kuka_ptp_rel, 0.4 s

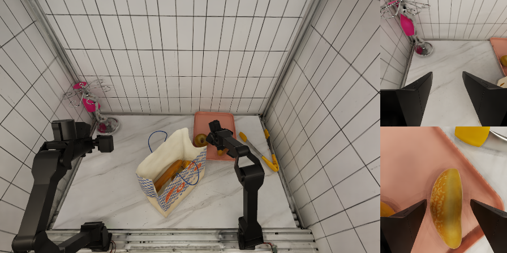R joints 13 120 84 -34 23 48, 463 -266 38, 39 -32 -87, -64 -77 0, 71. L joints 3 64 78 -54 3 1, 312 310 320, 77 -1 -64, 0 -100 1, 48. Camera -123 -58 915, 65 -1 -76, -1 -100 1

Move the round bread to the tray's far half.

R: PTP_REL {A1 1.22, A2 -4.97, A3 2.27, A4 -2.05, A5 -0.28, A6 -4.78}
R: GRIP(65.9)
L: GRIP(49.6)
